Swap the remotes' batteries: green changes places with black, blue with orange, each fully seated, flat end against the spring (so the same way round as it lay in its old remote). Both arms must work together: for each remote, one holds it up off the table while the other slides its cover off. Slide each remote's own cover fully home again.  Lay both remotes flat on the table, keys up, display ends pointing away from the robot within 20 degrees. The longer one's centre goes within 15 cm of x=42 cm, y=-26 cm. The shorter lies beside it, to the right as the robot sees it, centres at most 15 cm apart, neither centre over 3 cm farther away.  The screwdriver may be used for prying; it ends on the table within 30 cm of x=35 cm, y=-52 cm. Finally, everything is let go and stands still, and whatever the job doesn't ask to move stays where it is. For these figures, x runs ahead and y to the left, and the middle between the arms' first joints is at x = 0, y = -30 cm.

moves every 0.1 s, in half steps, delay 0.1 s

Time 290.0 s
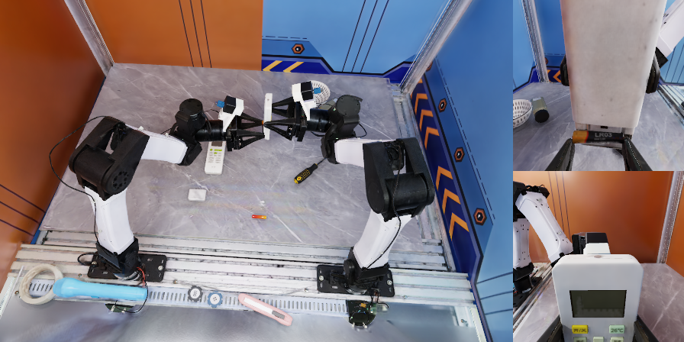C560 R508647373400494506506501600052 L507662374600500506506498400042

L503504460
L503504456
R500500506 L503502462502506498500
R503498508 L506502466502508498500
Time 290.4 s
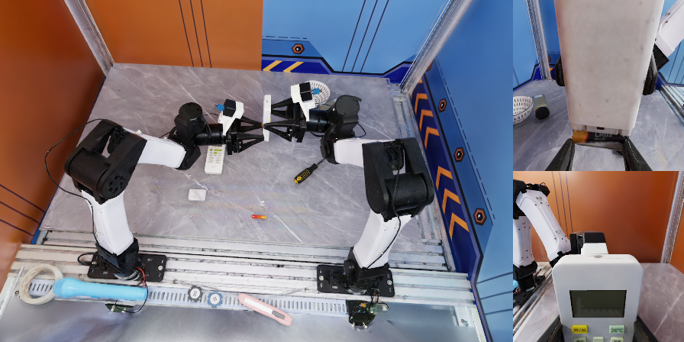C560 R507648372400495504504501600052 L507663372600501509509497400042

R503498510498506502490 L508500467502516498500
R503498510500506502490 L510500467502520498500
R503498510 L512500467502526498500
R501498508 L512500467502530498500
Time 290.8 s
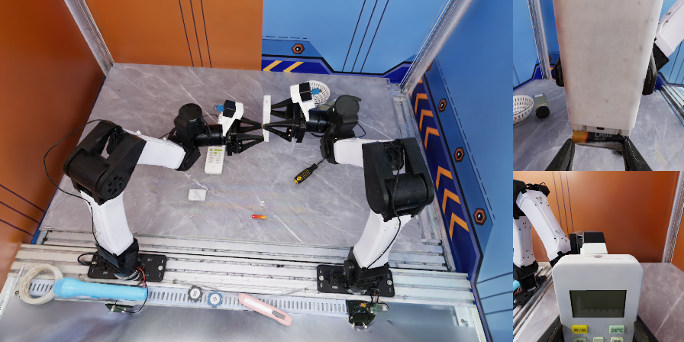C560 R507648372400495503503502600052 L506663372600501509509497400042

R501498508 L514500469504536498500
R501498508 L514502467504538498500
R500500506 L520502465502536498500
L525504462502532498500
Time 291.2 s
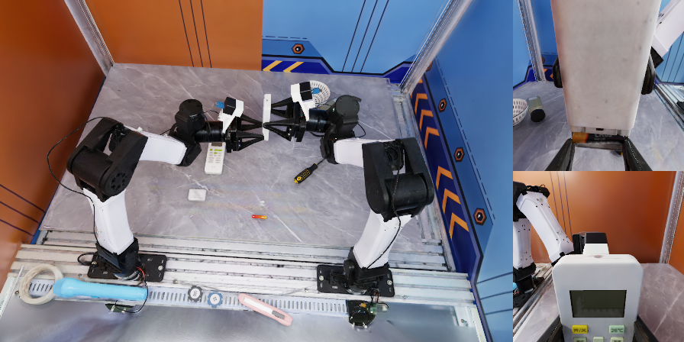C560 R507647373400494505505502600052 L507662373600500503503497400042

L524504462502528498500
L521504460502524498500
L517504459502522498500
L517504459502522498500
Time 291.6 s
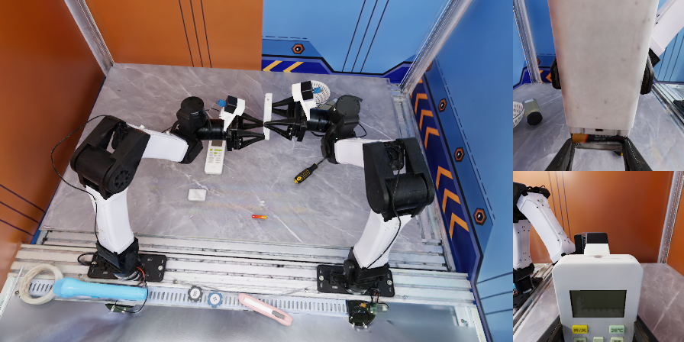C560 R508647373400494506506502600052 L508662373600500500500498400042

L516504465500522498500
L516504471502522498500
L514504477502522498500
L511504481502520498500
R496502498 L509504481500518498500
R496502498 L509504481500516498500
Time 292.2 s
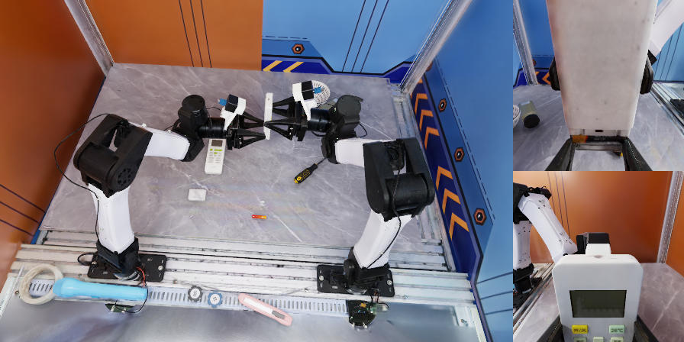C560 R508647373400494507506502600052 L508662373600500496496498400042

R496502498 L509504481500514500500
R496502498 L509504481500512500500
R496502498 L509504481500512500500
R496502498 L509504481500512500500
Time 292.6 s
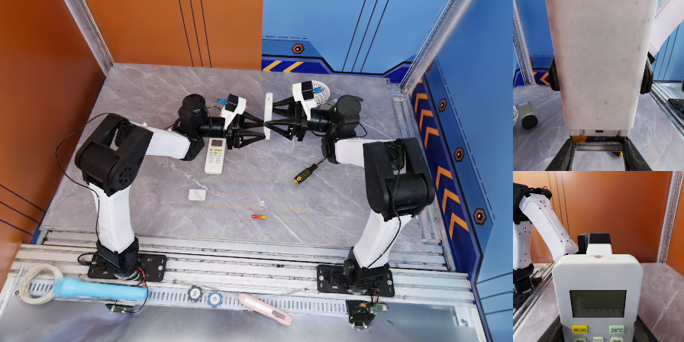C560 R508647373400494507506502600052 L508662373600500494494498400042

R496502498 L509504481500512500500
R496502498 L509504481500510500500
R496502498 L509504481500510498500
R496502498 L507504485500508500500
R496502498 L503502490500506500500
R496502498 L504502494500504500518
R496502498 L502502496498504500518
R496502496 L502504498498502500511
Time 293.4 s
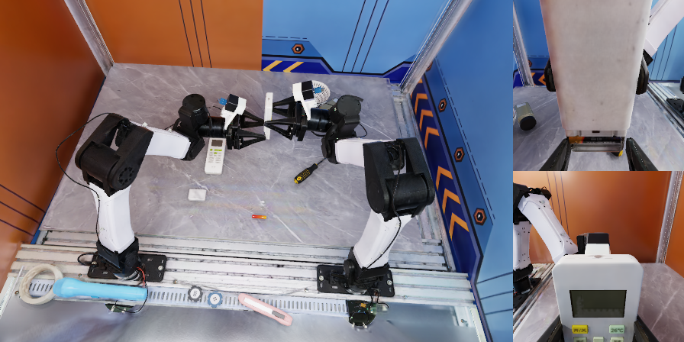C560 R508647374401493509509501600052 L508661373600499492492499400060

R493504490498494498490 L500506502
R493504490498494498490 L500506502
R495504490498494498490 L500506502
R495504490498494498490 L500506502
R495504490498494498490 L500506502
R495504490498494498490 L500506502
R495504490 L500506502
R495502492 L500504502
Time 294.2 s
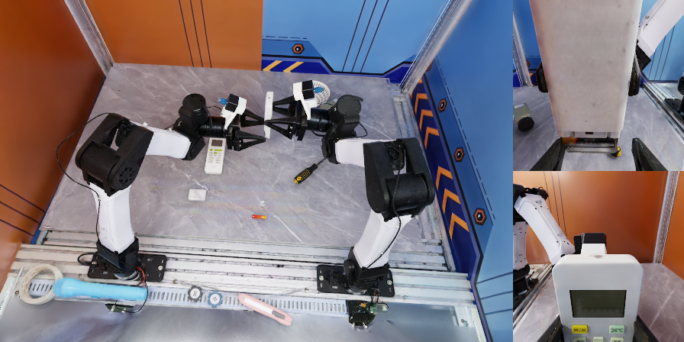C560 R508647374401494509509501600052 L508662373600499492492498400060

R495502492 L500504502
R495502492 L500504502
R495502490 L490504505
R495502492 L482502505500496500500
R495502492 L482502507
R498500494 L479502509
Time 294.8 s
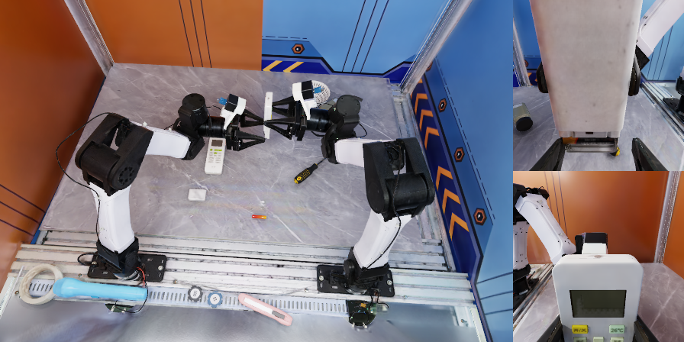C560 R508647374401494508508502600052 L508662372600499491491498400060

R500500494 L475504512500492500500
L471504514498490500500
L471506516498490500500
R504498502 L475506516498488500500
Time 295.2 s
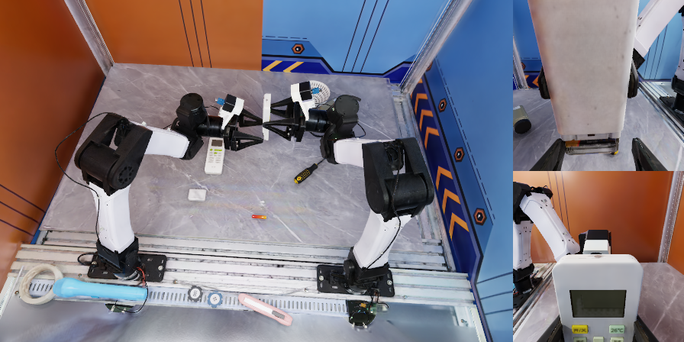C560 R507648373400494506506502600052 L507661371599499488488499401060

R506498504 L479504515498488500500
R506496506 L481506515496488500500
R506496506 L481504517496488502500
R506496506 L483506517496488502495
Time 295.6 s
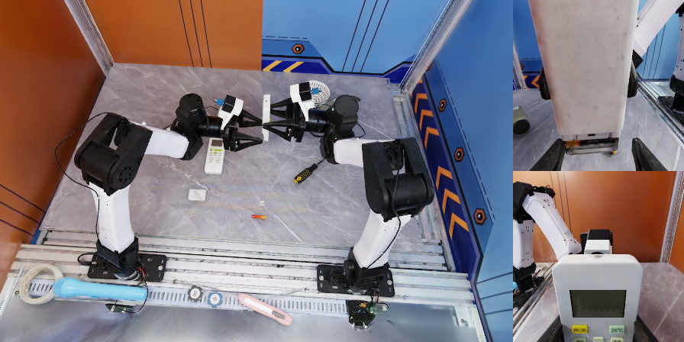C560 R507648372400495505505502600052 L507661371599498488488500401060

R504496506 L487506517496488502495
R504496504 L493504513496490502494
R502496504 L501500510498492500494
R502496504 L501498508498492500494
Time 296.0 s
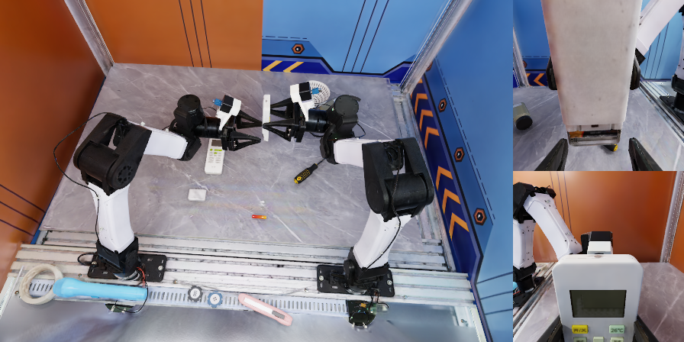C560 R507648372400495505505502600052 L505662372599499490490499401053

R502496504 L501498508498494500494
R502498504 L500500506498494502494
R502496504 L500500506498494502494
R502498504 L500500506498494502494
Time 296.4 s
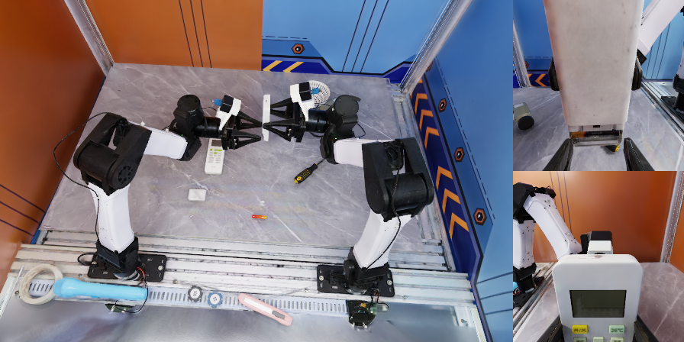C560 R507648372400495505505502600052 L505662372600499491491499400044

R502498504 L500500504498496502494
L502504502498498502494
L500504502498498502494
L500504500500500500494
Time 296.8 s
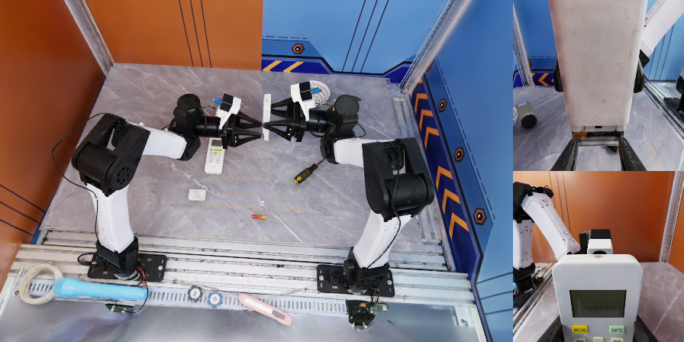C560 R507648373400494506506502600052 L505661373600499493493498400035

L500502500500500500494
L500500500500502500494
L500500500500500500495
hold
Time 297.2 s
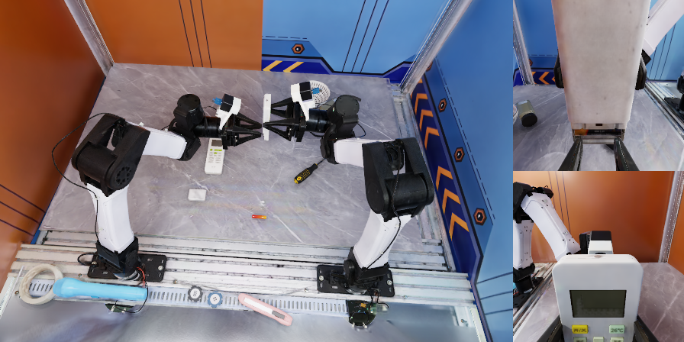C560 R507648373400494506506502600052 L505662373600499493493498400027

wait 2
L504500500
L508500499
L510498499500498500500
L510498501
L516498497
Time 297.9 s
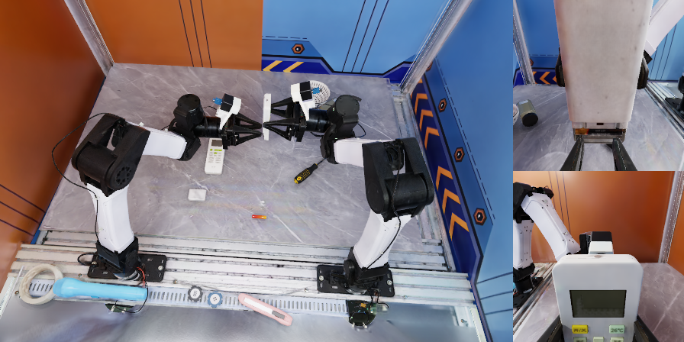C560 R507648373400494506506502600052 L505662373600499494494498400025

L520498493
L516498495
L516498493
L517496491
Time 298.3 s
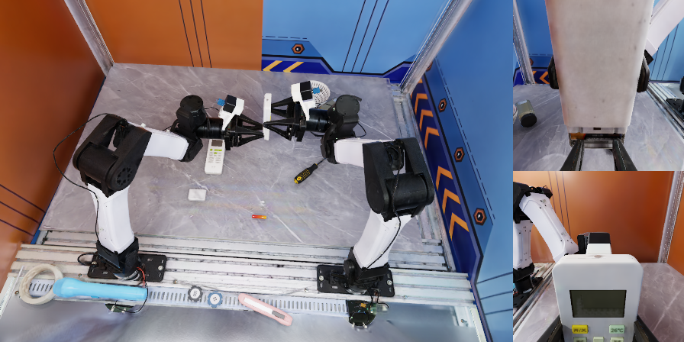C560 R508648373400494506506502600052 L507662373600500495495497400025

L521496487
R496500498 L521496485
R496500496 L519496485
R494500496 L515496483
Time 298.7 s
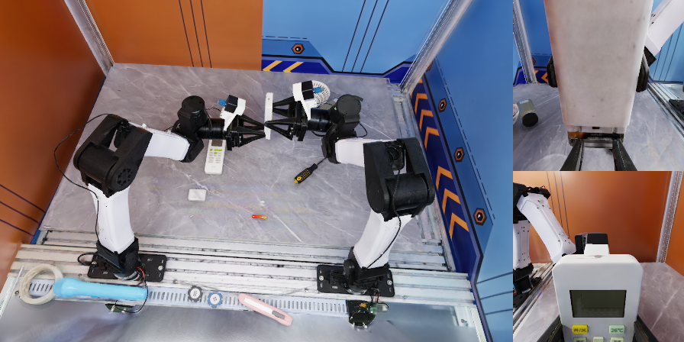C560 R508648374400494507507502600052 L508662373600500496496497400025

R494500496 L515496483
R494500496 L515494483
R494500496 L515494483502506498500
R496500496 L515494485502506498500
R496500496 L515496485502506498500
R496500496 L515494485502506498500
R496500496 L513496485
R496500496 L513494485502506498500
R496500496 L506494494502504498500
R496500496 L500496500502502498500
R496500496 L494496504
R496500496 L490496507502500498500
R496500496 L489496511
R496500496 L483496511
R496500496 L477496512502502498500
L473496512502504498500
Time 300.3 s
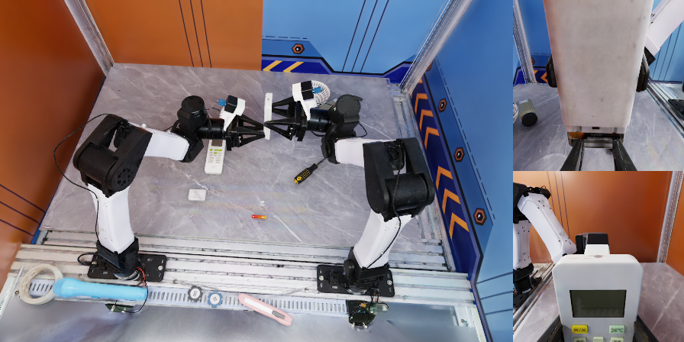C560 R508647373400494507506502600052 L507662373600500496496497400025

L477496510
L483496509
R506500504 L485496511
R506500504 L487496511
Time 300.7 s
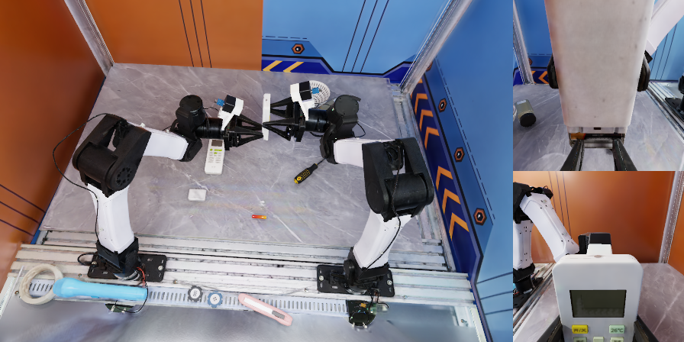C560 R507647373400494506506502600052 L506662372600500494494497400025

R506500502 L487496511
R506500504 L487496511
R504500502 L489498511
L491500509
L496502506
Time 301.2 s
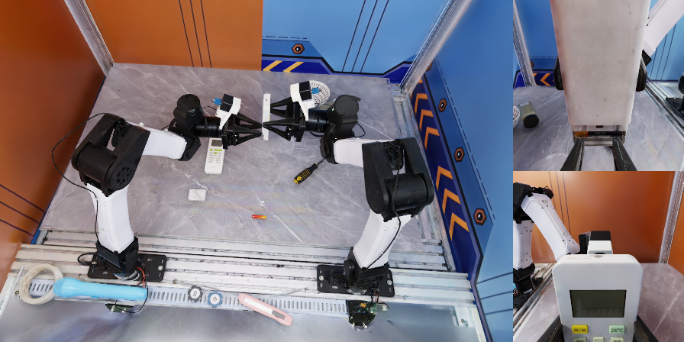C560 R507647373400494506506502600052 L505661373600499494494499400025

L500504504
L500504502
L500504504
L500504504
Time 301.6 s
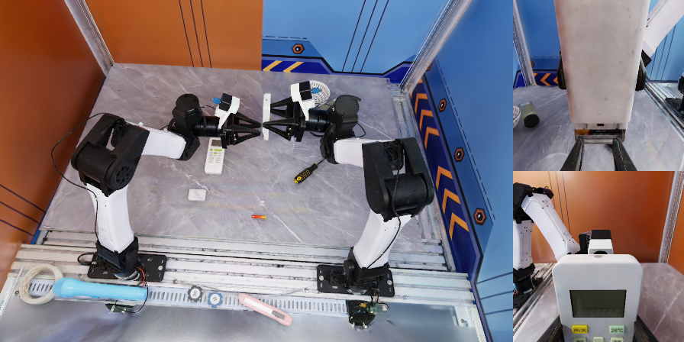C560 R507648373400494506506502600052 L505661374600499494494499400025

L500504504
L502504502
L502504502
L502504502
L502504502
L502504502
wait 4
L504500496
L508500493
L512500493
L514500495500498500500
L518500493
L521500491
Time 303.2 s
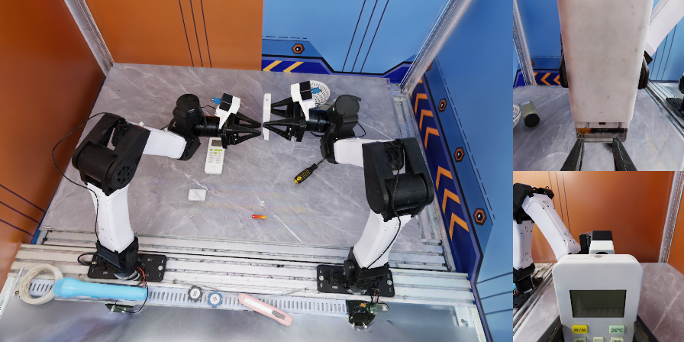C560 R507648373400494506506502600052 L505662374600499494494498400025

L519500491
L517500491
L517500491
L519500487
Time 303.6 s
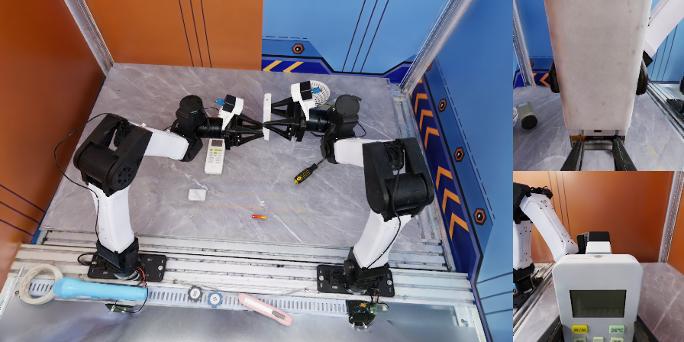C560 R508648373400494506506502600052 L507662373600499494494498400025

L521500483500502500500
L519500483
R496500500 L517500483
R496500500 L517500483
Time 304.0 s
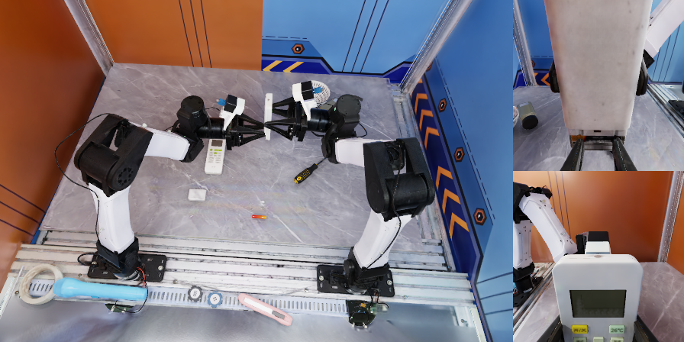C560 R508648373400495506506502600052 L508662373600499496496498400025

R496500500 L517500483
R496500500 L517500483
L515500485
R496500498 L515500485
R494500498 L513500483
R494500498 L513500483
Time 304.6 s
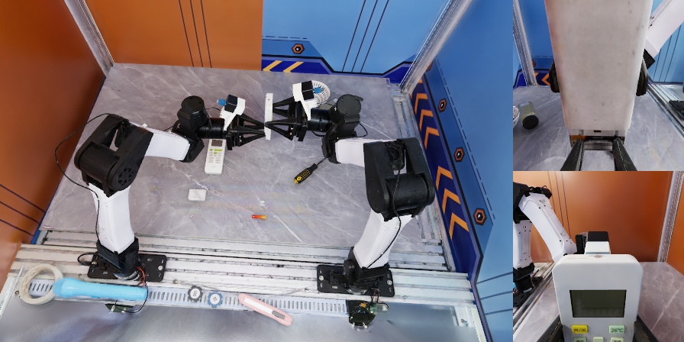C560 R508648373400495506506502600052 L508662373600499496496498400025

R494500498 L513500483
R494500498 L498500500500500500500
R494500498 L485500515500496500500
R494500498 L469500514500502502500
R494500498 L457500513500506502500
R496500500 L452522495491496511500
R502500502 L449540481483484519500
R508500505 L453554463476476528500
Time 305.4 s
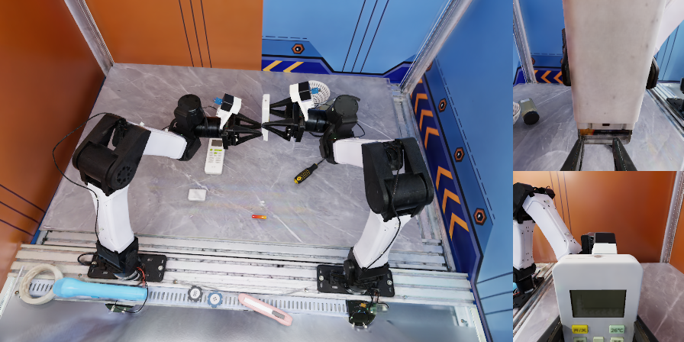C560 R507648372400494505505502600052 L505664373600501495495495400025

R508500503 L455548461476470530500
R506500502 L462542467478466532506
R504500502 L468546466474464534506
R504500502 L473550464472464536507
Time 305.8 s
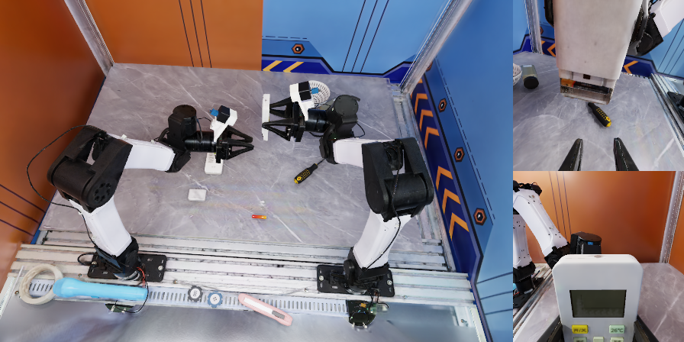C560 R507648373400494505505502600052 L499670366599515507510482402029

L474548466473464538500
L472548468471464540507
L470548468469462540506
L468552468467460540506
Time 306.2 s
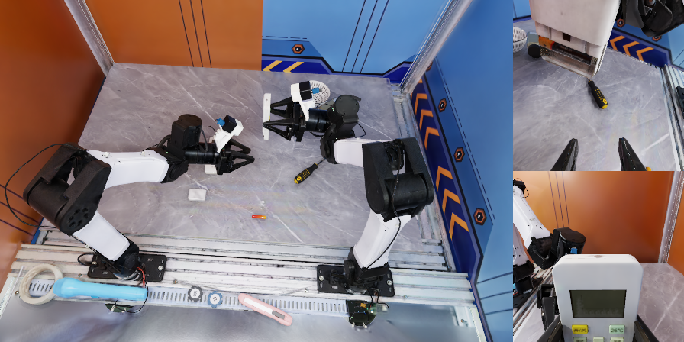C560 R507648373400494506506502600052 L499675360593533518527474407037

L466556466465460540500
L466556466465458540505
L468552466465458538500
L470542470467458538500
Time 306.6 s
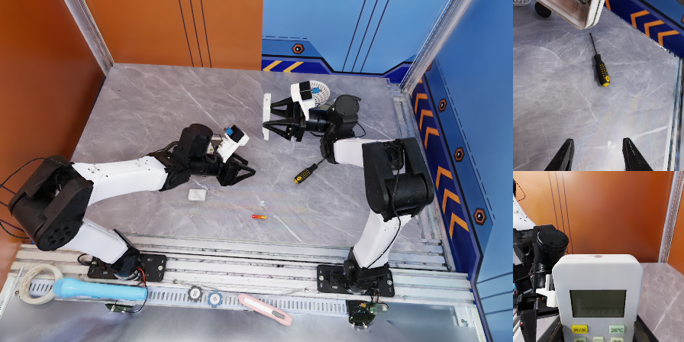C560 R507648373400494506506502600052 L498683351579556524548467419045

L474532476468456536500
L479522479472456534505
L481522479472456534505
L480528477470456536506
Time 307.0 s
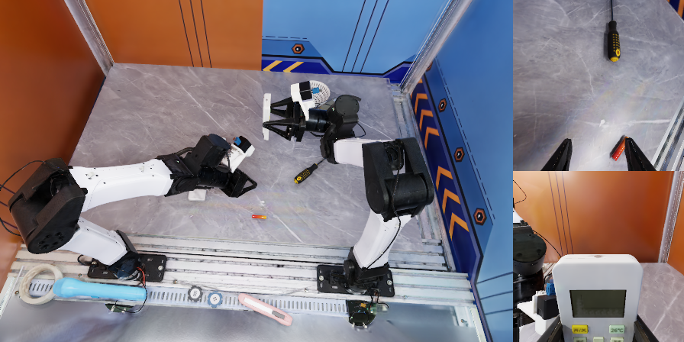C560 R507648373400494506506502600052 L498687346566571525563466431048

L482534477469456538500
L482542475469456540500
L480542473469456540500
L480540471469456542500
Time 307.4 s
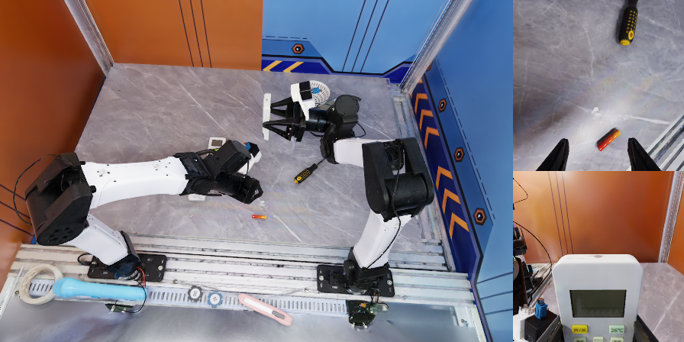C560 R507648373400494506506502600052 L501690339547585523580470448052

L482538471469456542500
L482536471469456542500
L478538467469456542500
L474536468471460542500
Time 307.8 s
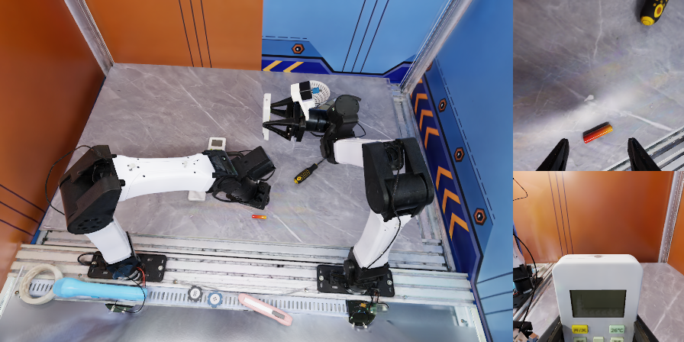C560 R507648373400494506506502600052 L505695334529595516592478466052

L472530470473464540500
L468526474476468536500
L465518482484474527500
L463516482486478525500
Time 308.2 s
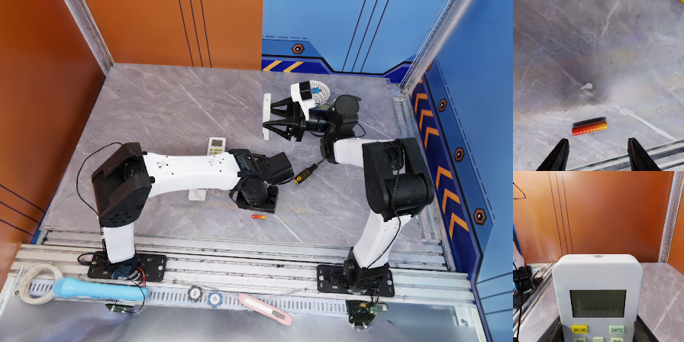C560 R507648373400494506506502600052 L507698331515599509597487480052

L469514482486482523500
L475514484484482523500
L477516482484482523500
L474516478482482525500
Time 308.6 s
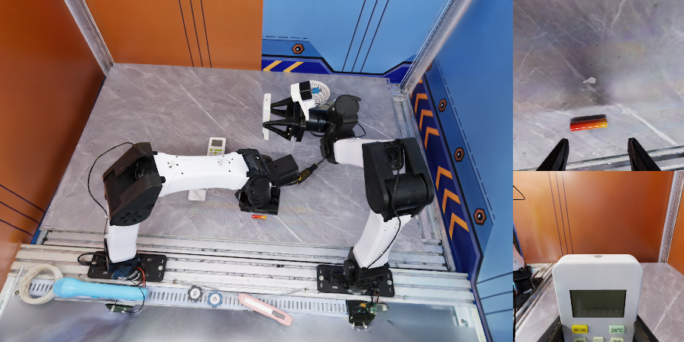C560 R507648373400494506506502600052 L507699330509599506599491486052

L471512480486486523500
L467510484487488519500
L463506488491492517500
L465504492493492515500
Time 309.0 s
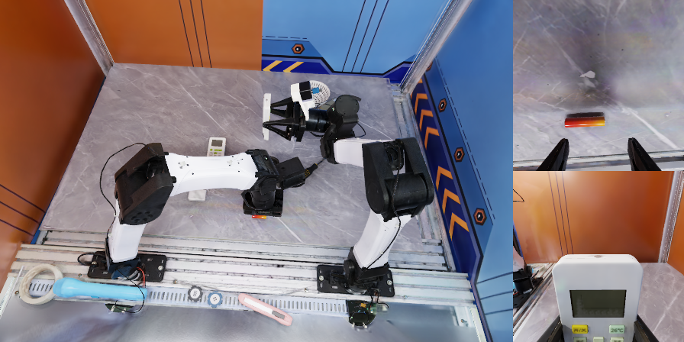C560 R507648373400494506506502600052 L508701328505600502599496491052

L470504494493494513500
L472504496493494513500
L474504496495496510500
L482504499496496506500
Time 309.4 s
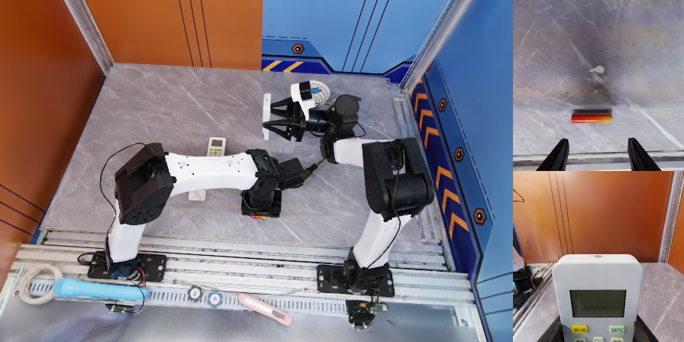C560 R507648373400494506506502600052 L506701327501600500600499492052

L488504499
L492504501
L492504503
L494504502
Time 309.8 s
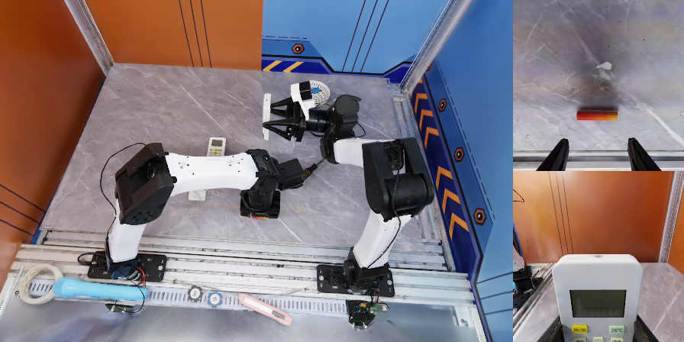C560 R507648373400494506506502600052 L505701326500600499600500493052

L494502502
L494502500
L496502500
hold
hold
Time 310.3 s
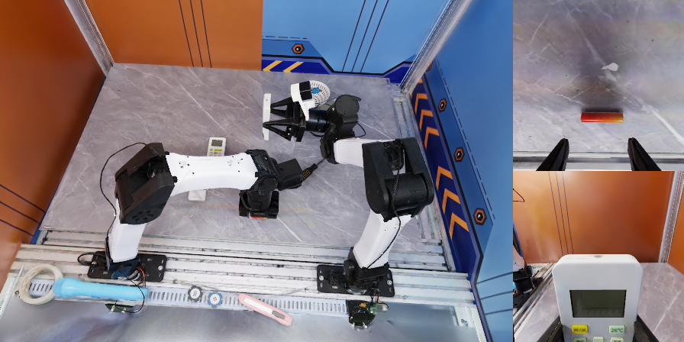C560 R507648373400494506506502600052 L504702326498600498600501494052

L502496502
L502496500
L502496500
L502496500
L502496500
L502496502
L502498500
L502498500
L502498502
L504496502
L504496500
L504504502
L506512504500502500500
L506518504
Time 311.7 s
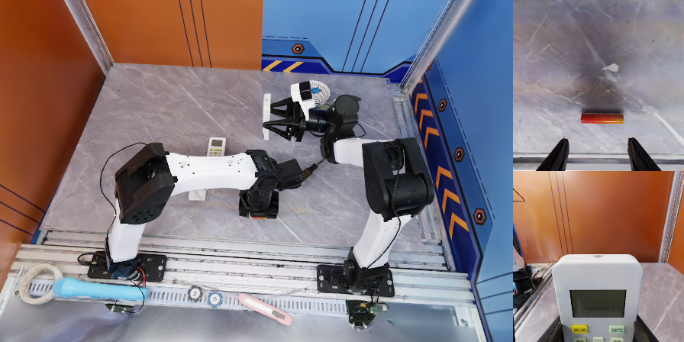C560 R507648373400494506506502600052 L504702326499600499600501494052

L504520502
L502526502
L500532500
L496538500
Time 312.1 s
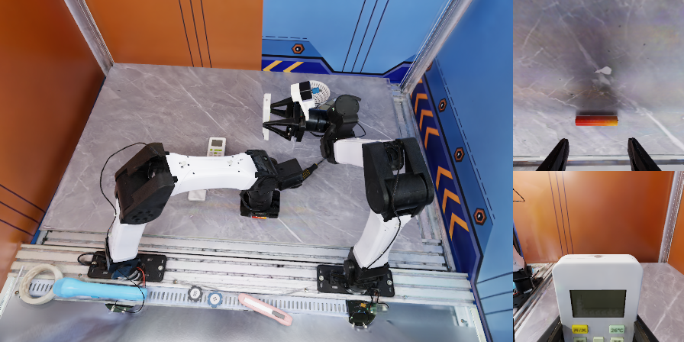C560 R507648373400494506506502600052 L505702327501600499600499494052

L496536498498502506500
L496532498498502506500
L496528500498502506500
L496528498498502506500
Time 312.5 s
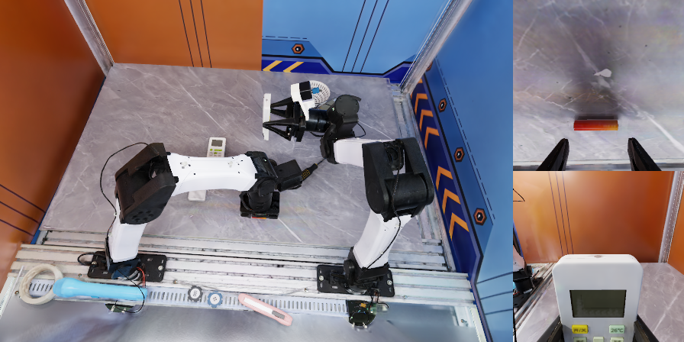C560 R507648373400494506506502600052 L505703327502600500600498494052

L494526498498502506500
L494526498498502506500
L494522498498502506500
L496514500
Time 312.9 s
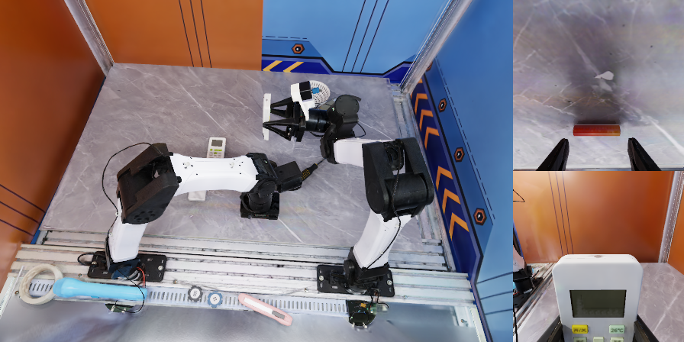C560 R507648373400494506506502600052 L505706327500600499600500494052

L500504500
hold
hold
hold
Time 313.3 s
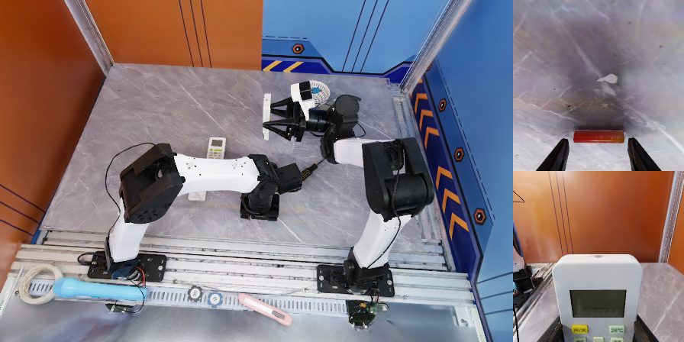C560 R507648373400494506506502600052 L505707327499600499600501493052

L500500502
L500502502
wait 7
L500502502
hold
hold
hold
hold
hold
hold
L500500500500500500495
L500500500500500500495
L500500500500500500494
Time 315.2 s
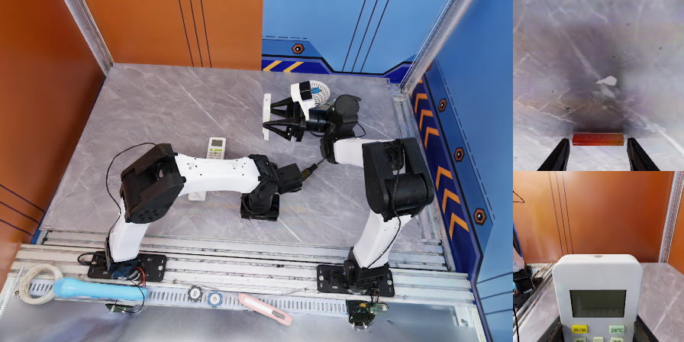C560 R507648373400494506506502600052 L505707327499600499600501493050

L500500500500500500494
L500500500500500500494
L500500500500500500494
L500500500500500500494
